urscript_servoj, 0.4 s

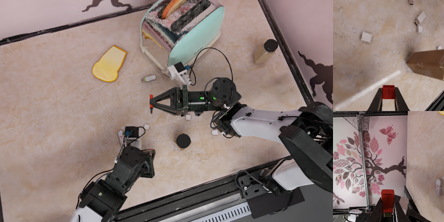R joints 25 104 35 67 -50 90, 320 -17 175, 27 96 -1, -2 0 -100, 16. L joints -50 79 34 -9 6 -38, 196 43 59, 30 -51 -80, -32 -85 42, 15. Camera 164 7 750, 21 -8 -97, -30 -95 1
servoj([0.4391, 1.8075, 0.6169, 1.1693, -0.8640, 1.5750]) # right
rq_move(211) # right
servoj([-0.8732, 1.3787, 0.5892, -0.1502, 0.1102, -0.6628]) # left
rq_move(212) # left

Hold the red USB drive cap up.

rq_move(255) # right
servoj([-0.5397, 1.4816, 0.4782, 0.6004, 0.7665, -1.1598]) # left
rq_move(254) # left
